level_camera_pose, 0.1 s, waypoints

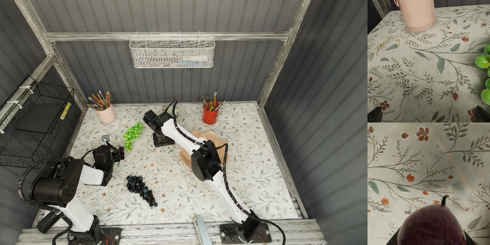R -104 819 529, 1 98 22, 99 -4 16, 50. L -395 836 513, -26 44 86, 97 14 22, 97. Camera 878, -1 77 63, 100 1 0
R474705382501598522599496516050 L401709378474544586597514522097

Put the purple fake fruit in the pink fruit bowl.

R473697381497596526599499516047
